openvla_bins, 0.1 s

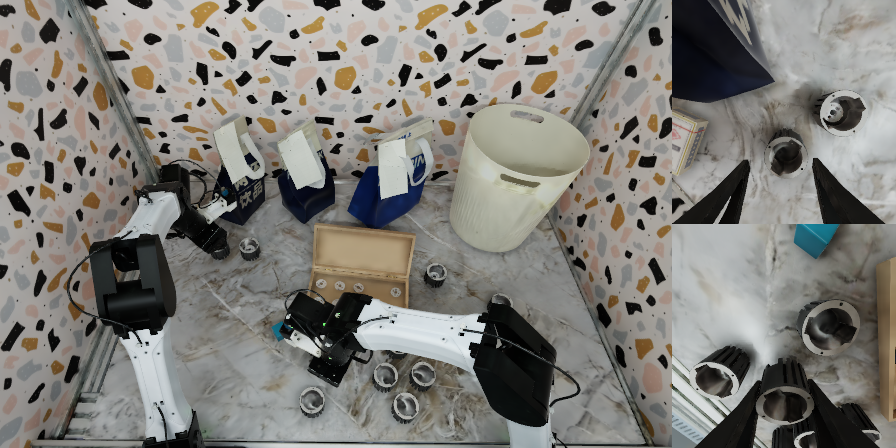R -12 289 817, -13 58 81, 45 -69 56, 50. L -307 34 1002, 19 34 92, 76 54 -36, 64. Camera 868, 2 -63 -78

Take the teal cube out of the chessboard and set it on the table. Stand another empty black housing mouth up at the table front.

128 131 131 128 129 127 105 130 132 133 125 131 126 179
